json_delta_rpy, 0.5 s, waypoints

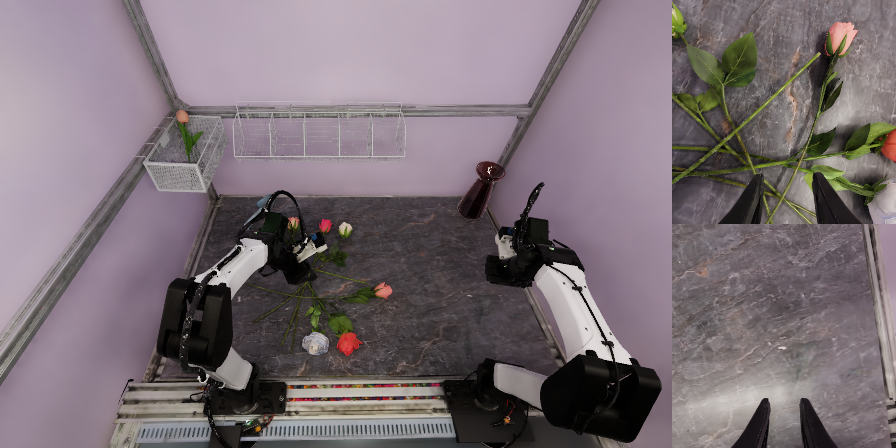R 259 -362 173, 40 -8 -91, -18 -98 1, 24. L 302 149 126, 15 -57 -81, -89 -43 13, 36. Camera -154 86 866, 66 -2 -75, -1 -100 1

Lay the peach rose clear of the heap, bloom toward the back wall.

{"left": {"position": {"x": -27.1, "y": -50.4, "z": -15.9}, "rotation": {"roll": 3.3, "pitch": 5.5, "yaw": -22.8}, "grip": 0.38}}
